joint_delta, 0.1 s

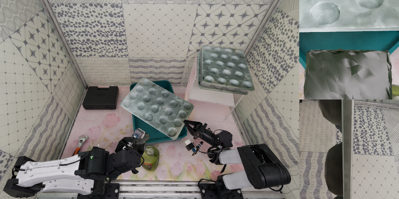R joints 9 83 10 86 -47 -87, 279 -137 213, 55 82 15, -18 -6 98, 4. L joints -83 49 54 -52 -46 -26, 148 106 262, 76 -39 -53, -54 -83 -16, 51. Camera -119 55 884, 64 0 -77, 0 -100 0

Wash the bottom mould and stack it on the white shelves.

R496504505507489874496 L498497514498472494496
